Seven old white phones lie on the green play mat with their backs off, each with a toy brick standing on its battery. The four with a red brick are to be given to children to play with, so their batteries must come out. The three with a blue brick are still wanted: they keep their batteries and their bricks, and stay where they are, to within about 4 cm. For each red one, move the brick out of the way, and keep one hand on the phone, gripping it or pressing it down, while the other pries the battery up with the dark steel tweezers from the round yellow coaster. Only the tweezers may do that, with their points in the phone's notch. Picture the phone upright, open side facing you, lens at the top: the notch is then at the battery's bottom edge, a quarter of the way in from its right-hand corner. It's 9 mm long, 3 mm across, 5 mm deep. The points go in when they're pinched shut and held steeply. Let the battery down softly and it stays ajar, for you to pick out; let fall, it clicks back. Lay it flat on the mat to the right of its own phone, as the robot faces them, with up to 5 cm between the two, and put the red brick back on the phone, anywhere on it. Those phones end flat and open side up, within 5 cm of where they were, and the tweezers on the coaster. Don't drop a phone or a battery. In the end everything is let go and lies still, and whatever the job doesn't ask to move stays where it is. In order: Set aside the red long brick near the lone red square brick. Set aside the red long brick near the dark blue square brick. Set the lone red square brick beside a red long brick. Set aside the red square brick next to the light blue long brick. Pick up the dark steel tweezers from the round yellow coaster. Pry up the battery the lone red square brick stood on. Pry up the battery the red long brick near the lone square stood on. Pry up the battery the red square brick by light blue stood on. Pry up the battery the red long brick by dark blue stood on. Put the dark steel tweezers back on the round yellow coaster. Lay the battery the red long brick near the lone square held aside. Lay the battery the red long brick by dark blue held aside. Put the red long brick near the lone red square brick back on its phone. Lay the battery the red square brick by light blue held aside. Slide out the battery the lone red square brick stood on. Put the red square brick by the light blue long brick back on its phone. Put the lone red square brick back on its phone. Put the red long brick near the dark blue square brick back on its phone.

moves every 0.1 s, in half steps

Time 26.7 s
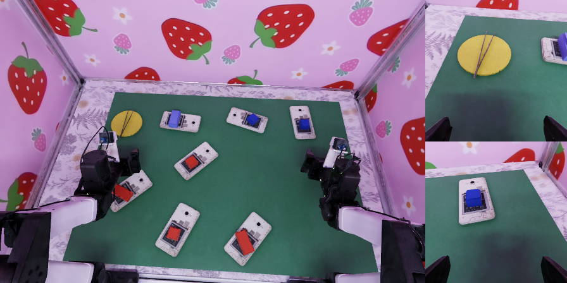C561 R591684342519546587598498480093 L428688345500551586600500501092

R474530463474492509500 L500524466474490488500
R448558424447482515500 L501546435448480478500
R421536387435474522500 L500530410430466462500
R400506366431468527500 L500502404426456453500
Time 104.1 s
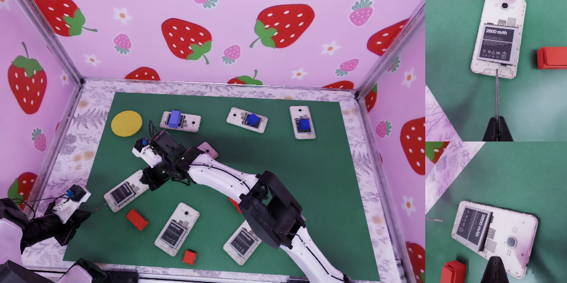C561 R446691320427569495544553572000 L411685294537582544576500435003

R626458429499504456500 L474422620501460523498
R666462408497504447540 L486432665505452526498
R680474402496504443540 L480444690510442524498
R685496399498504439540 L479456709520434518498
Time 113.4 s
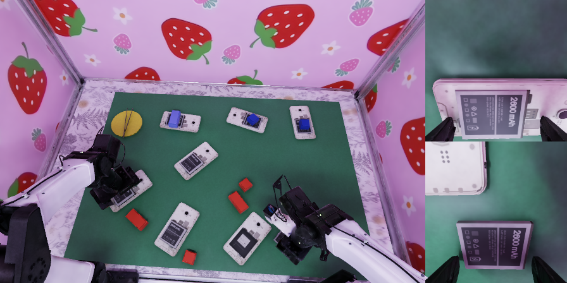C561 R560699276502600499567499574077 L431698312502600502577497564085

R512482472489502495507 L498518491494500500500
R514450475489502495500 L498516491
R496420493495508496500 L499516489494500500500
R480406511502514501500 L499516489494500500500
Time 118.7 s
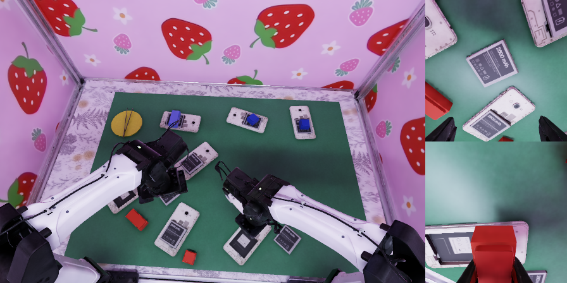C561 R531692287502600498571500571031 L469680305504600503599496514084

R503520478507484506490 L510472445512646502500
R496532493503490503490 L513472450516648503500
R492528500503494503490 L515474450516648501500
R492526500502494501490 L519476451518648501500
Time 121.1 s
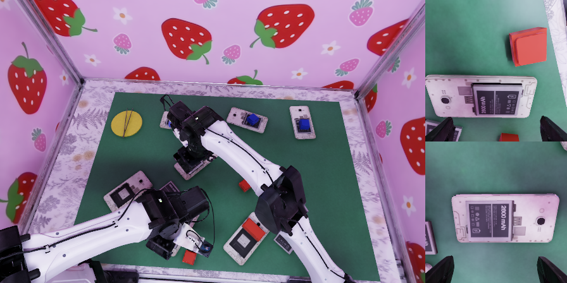C561 R489686337491599511574500567085 L475688281499600500449499414086

R487530500 L508510502
R491520503 L506510500
R491514508 L504508499
R492514506 L502506499
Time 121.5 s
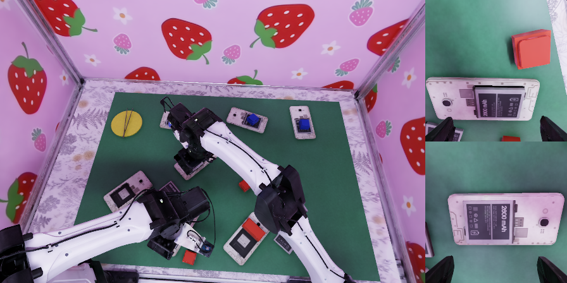C561 R489688337492599510574499567085 L476689281500600500449500414086

R492510506
R492510506
R493512504
R495510503
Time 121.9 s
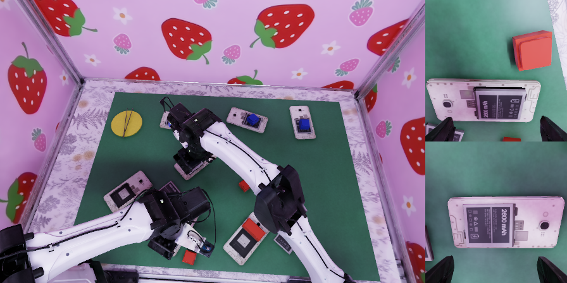C561 R488689337491599511574500567085 L476689281500600500449500414086

R496506501
hold
hold
hold
R498496499
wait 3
R473474519520500516500
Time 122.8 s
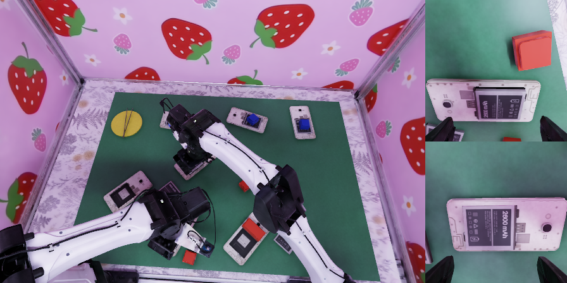C561 R488690337491599510574500567085 L476689281500600500448500414086

R449452537538500532500
R453458525540498535500 L503500503501500498500
R455446518541498537500 L507500504501502496500
R468454517533500529500 L493514515504500495500
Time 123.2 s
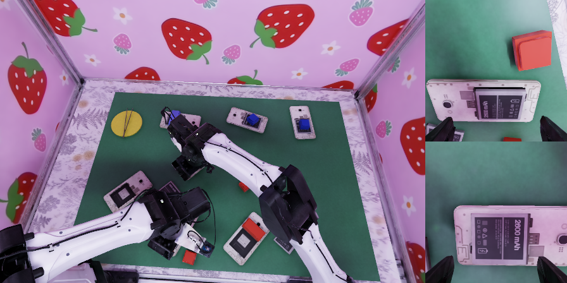C561 R485694336483597519573499568085 L476690281500600500448500415086

R480472517523502520500 L482526526504500493500
R488508517512502510500 L479538521503498497500
R502540509504502501500 L488538519503498497500
R509534511 L502530513504500495500
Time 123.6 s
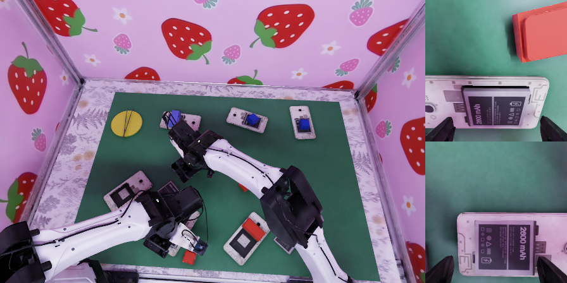C561 R483696336479595524573499568085 L471696283498600499448499414086

R515532513501504498500 L507526511
R515522513 L507520506501500496500
R511512512 L508516502
R510508509 L506510502
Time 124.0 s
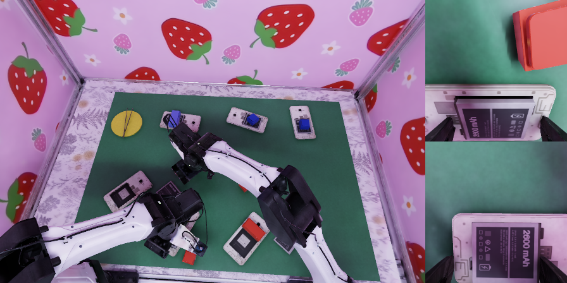C561 R483699336479595523573499568085 L471699283498600499448499415086

R510508507 L506510502
R510508507 L503510503
R511508505 L501510502
R510508503 L501510502
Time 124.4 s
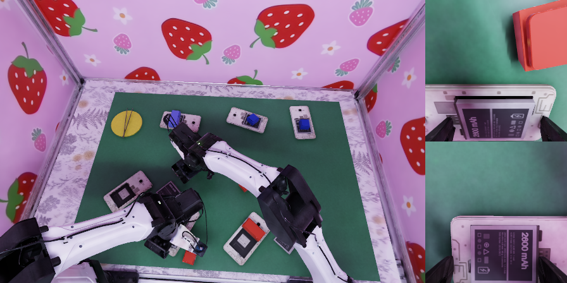C561 R483699337479595525574499568085 L471699283498600499448499415086

R510508501 L501510502
R510508501499500498462 L501510502
R511510499498500499462 L501510502
R513512491495500496479 L501510502501498498462
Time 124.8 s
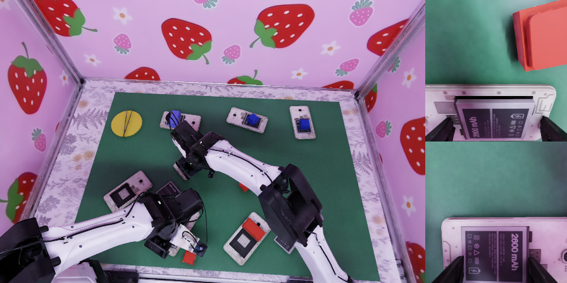C561 R484699338478594526574499567063 L472699283499600500448499415077

R512514481492498493486 L501512502501498498462
R510480482493498494486 L495510496498498501479
R509446484495498494486 L488506490494498505486
R517426493499496498490 L490476493495498503486
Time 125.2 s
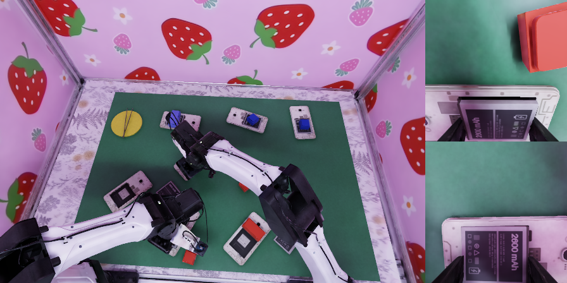C561 R485698338479595525574499567063 L472699283499600500448500415063

R524408503503492503490 L492446493497498503486
R560414510508490509490 L511438497497494503490
R587414518514488517490 L537438503498492499490
R616422516514488517490 L590460513501492498490
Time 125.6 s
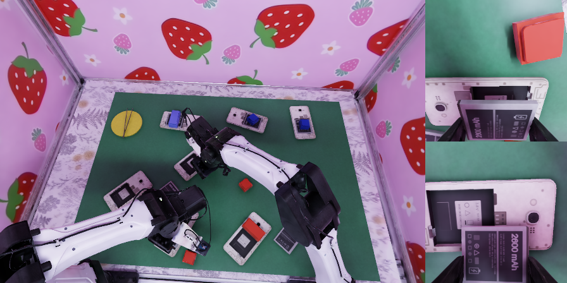C561 R500696337483596521575499566063 L475692283498600499447498415063

R620428526518488516490 L628482520498492499490
R598436529520490516490 L647496525499494498490
R578444526521490515490 L648496530502492494490
R535474517514492510490 L599502526502494492490
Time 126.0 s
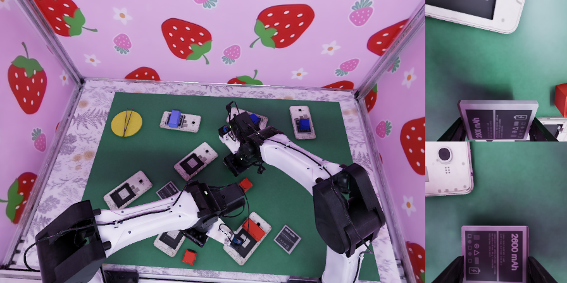C561 R523696338483596521577499564063 L497693287497600500446498416063

R502500507509492505490 L559512520502494494490
R475494505508490507490 L520510510499494496490
R470484508508492507490 L514502508499494496490
R470478510508492507490 L514494508500494494490
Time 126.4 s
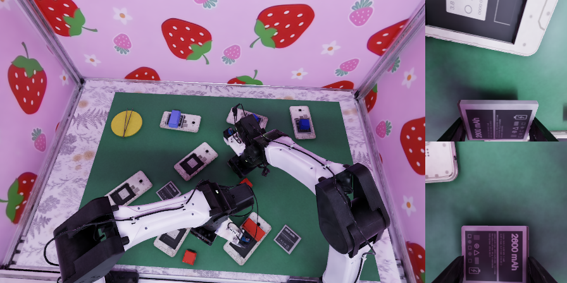C561 R526698338484596521577499564063 L500696288497600499446498416063

R470478510508492507490 L514494508500494494490
R470478508508492507490 L514494508500496494490
R470478508508492507490 L514494508500496494490
R475478507507492506490 L513494506500496494490
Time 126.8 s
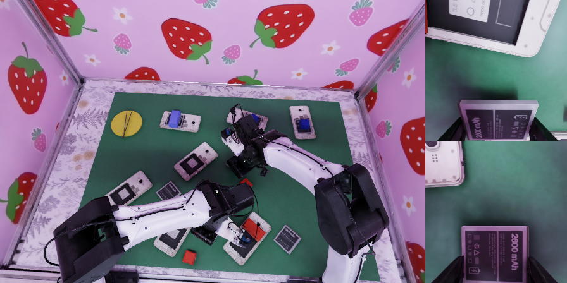C561 R524698338482596522576499565063 L501696288497600500446498416063

R483480507505494506490 L511494505499496496490
R489480509505498504490 L509494505
R493482510 L505496504
R496486507
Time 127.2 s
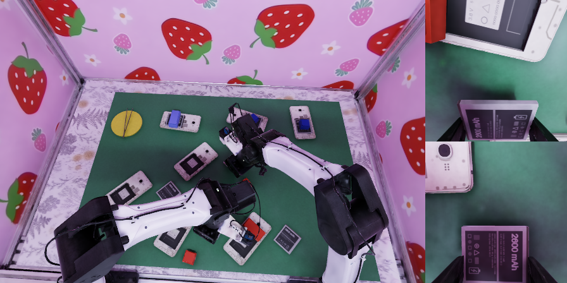C561 R522697339481595523575499567063 L502695289500600500447499415063

R499490504 L496502499
R499492502 L496502499
R499492502 L496502499
R499492502 L496502499
R499494502 L496500499
R499494502 L496500499
R499494502
R499494502
R499494502
R500496500
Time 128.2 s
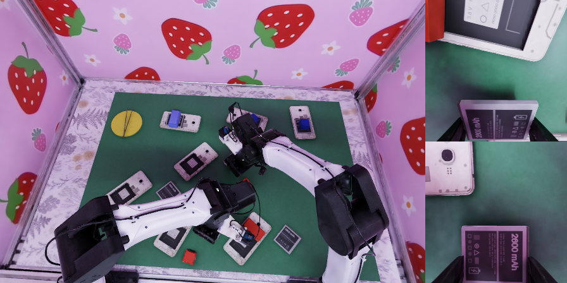C561 R522696339480595524575499567063 L502695289499600499448499415063

R502498501
hold
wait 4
R502514501 L497516497
R501526502 L493532496
